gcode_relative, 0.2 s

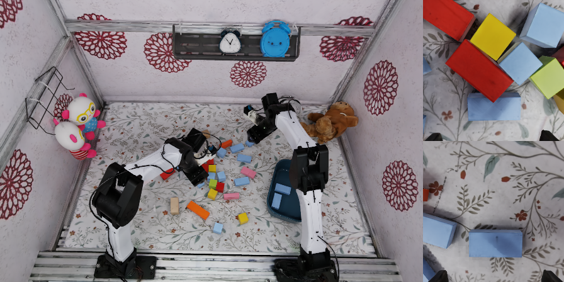R 524 -170 71, 26 24 -94, 66 -75 -1, 74. L 330 83 71, 16 -19 -97, -78 -62 -1, 75. Camera -146 18 981, 57 1 -82, 2 -100 1

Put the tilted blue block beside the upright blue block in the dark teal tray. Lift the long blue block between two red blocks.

T1 G91 G1 X4.2 Y2.1 Z-14.3 A0.0 B0.0 C0.0 S75.2
T2 G91 G1 X-0.5 Y-2.6 Z-14.2 A-0.1 B-0.2 C0.0 S76.3
